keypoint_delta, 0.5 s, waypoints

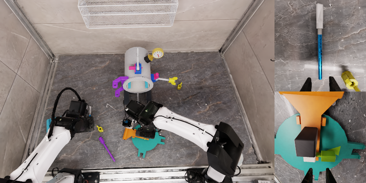R 53 765 175, 2 100 -3, 17 3 98, 20. L -252 780 209, -3 97 26, 99 0 12, 24. Camera 838, 0 89 45, 100 0 0

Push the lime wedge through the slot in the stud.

R495503506491498491490501491 L500500500504500500495500499
